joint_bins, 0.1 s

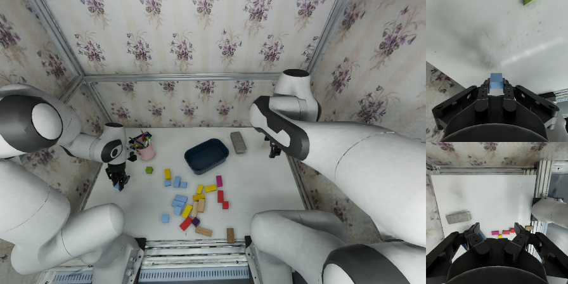R joints -1 -40 0 -154 -1 113 45, 328 -314 309, -3 -2 -100, -100 1 3, 85. L joints 24 5 -14 -155 22 136 -29, 291 392 62, -39 18 -90, -43 -90 1, 28. Camera -124 -66 895, 64 -2 -77, -2 -100 1

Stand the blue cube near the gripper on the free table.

128 128 128 128 128 128 128 255 128 133 130 132 134 129 127 0
